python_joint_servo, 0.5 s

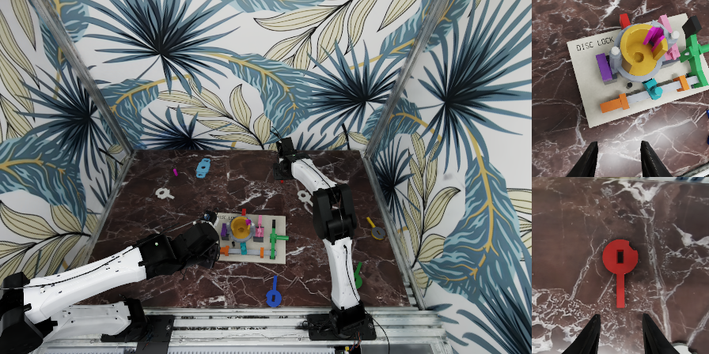R joints 17 132 110 -37 6 10, 550 -154 71, 51 5 -86, 9 -100 -1, 39. L joints -58 67 50 -44 -17 -35, 196 91 142, 47 -24 -85, -34 -94 8, 38. Camera -113 -65 890, 62 -1 -79, -1 -100 1
right.servo_j([0.292, 2.296, 1.925, -0.652, 0.109, 0.166])
right.gripper.move(0.039)
left.servo_j([-1.009, 1.166, 0.878, -0.774, -0.298, -0.613])
left.gripper.move(0.038)

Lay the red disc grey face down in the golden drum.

right.servo_j([0.281, 2.372, 1.886, -0.563, 0.108, 0.165])
right.gripper.move(0.043)
